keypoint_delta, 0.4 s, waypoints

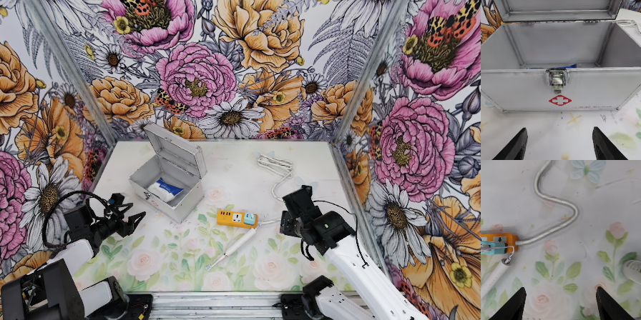R 184 693 332, 5 86 50, 98 4 -17, 71. L -373 766 417, 50 40 77, 83 2 -55, 64. Camera 868, 1 76 65, 100 -1 0

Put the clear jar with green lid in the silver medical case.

R628531459578504511539497441 L500500500497500502504500498
